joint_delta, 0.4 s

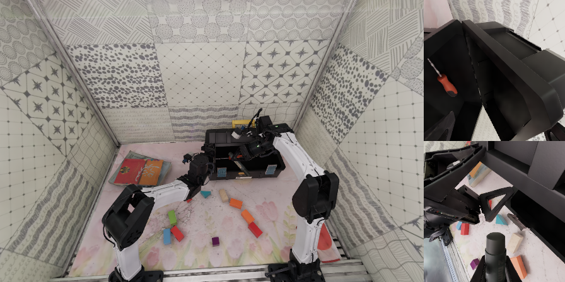R joints 11 113 113 -73 -46 -17, 396 -105 241, 6 75 -66, 59 -56 -58, 19. L joints -40 108 66 31 -19 -96, 458 -6 210, 91 -35 -20, 21 0 98, 93. Camera -87 15 859, 69 -2 -72, -4 -100 -1

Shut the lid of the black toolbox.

R500500500500500500481 L491504455485488461501
